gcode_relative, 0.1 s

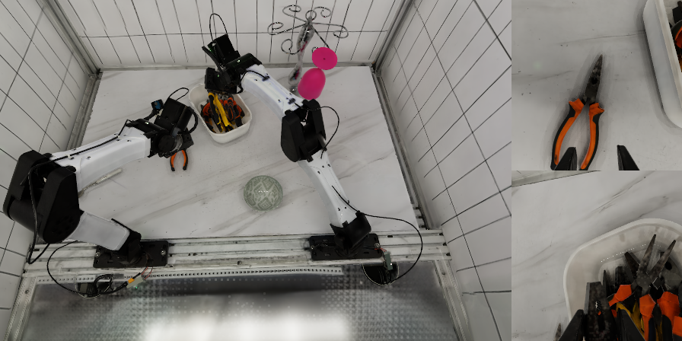R 520 82 127, 46 47 -75, 15 -88 -45, 25. L 321 186 110, 56 10 -82, 33 -94 11, 29. Camera -183 -34 845, 47 -2 -88, -4 -100 1

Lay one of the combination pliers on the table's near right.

T1 G91 G1 X-7.7 Y-6.8 Z4.8 A-0.4 B-0.4 C-0.3 S0.0
T2 G91 G1 X3.7 Y-2.7 Z-0.2 A0.6 B0.7 C-4.1 S29.8
